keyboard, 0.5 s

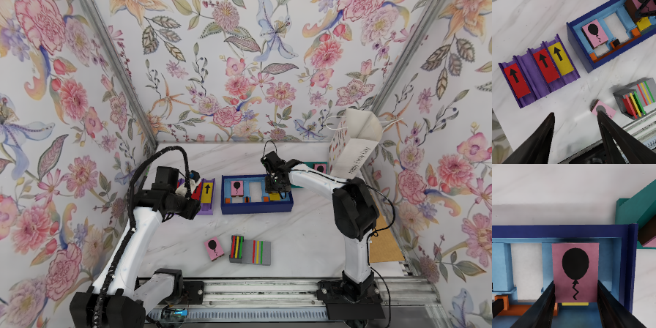R 126 800 527, -3 93 35, 100 1 5, 54. L -199 691 383, 21 88 44, 90 1 -44, 62. Camera 881, 0 77 64, 100 0 0

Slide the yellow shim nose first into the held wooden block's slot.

R> d1 s1 x14
